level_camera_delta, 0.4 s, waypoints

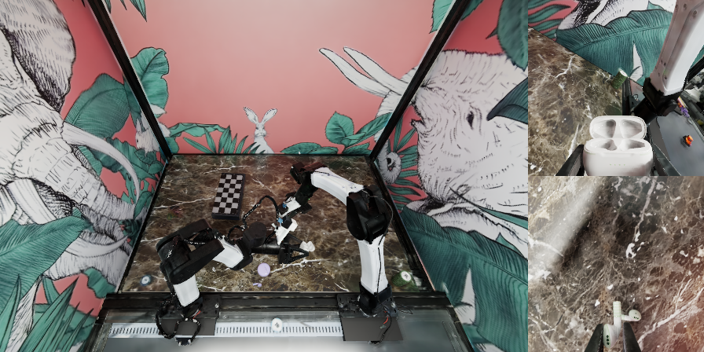R 117 804 443, -37 89 -26, -60 -1 80, 14. L 143 736 276, 99 11 -3, 3 -55 -84, 49. Camera 880, 1 77 63, 100 -1 0

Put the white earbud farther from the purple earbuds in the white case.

R553434528523491483496 L500500500500500500458
